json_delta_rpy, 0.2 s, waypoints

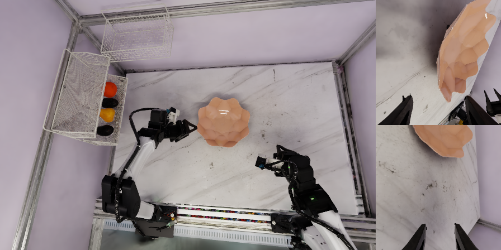R 280 -218 134, 71 18 -68, 70 -17 69, 35. L 373 144 96, 21 -69 -70, 23 -66 72, 63. Camera 146 -1 977, 27 17 -95, 5 -99 -16

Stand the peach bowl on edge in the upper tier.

{"right": {"rotation": {"roll": 0.1, "pitch": 0.0, "yaw": 0.1}, "grip": 0.39}, "left": {"position": {"x": 8.6, "y": -14.0, "z": -15.0}, "rotation": {"roll": 0.0, "pitch": -0.4, "yaw": -0.4}, "grip": 0.48}}
